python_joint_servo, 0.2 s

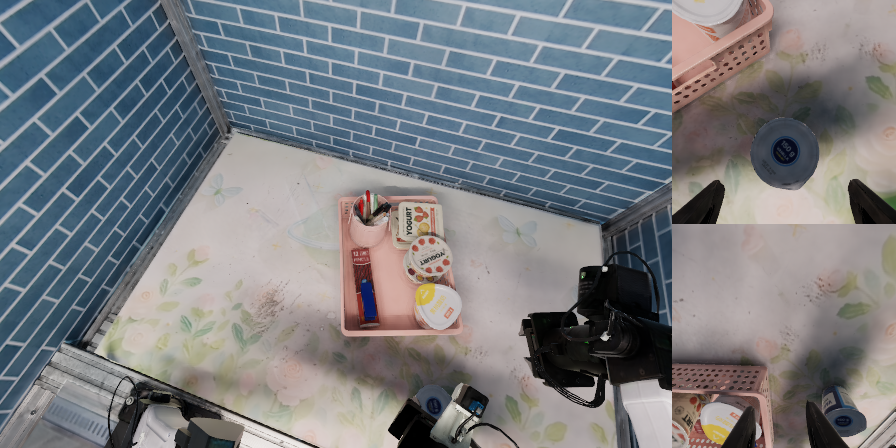R joints 2 94 88 -76 0 71, 322 -297 178, 14 1 -99, -93 -34 -13, 36. L joints -80 131 122 -64 -31 -62, 165 -181 125, 54 -15 -83, -26 -97 1, 91. Camera 153 -2 752, 45 15 -88, 32 -95 0
right.servo_j([0.033, 1.634, 1.544, -1.333, -0.004, 1.240])
right.gripper.move(0.036)
left.servo_j([-1.401, 2.289, 2.122, -1.123, -0.533, -1.077])
left.gripper.move(0.091)

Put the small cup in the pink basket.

left.servo_j([-1.393, 2.257, 2.062, -1.025, -0.509, -0.991])
left.gripper.move(0.092)
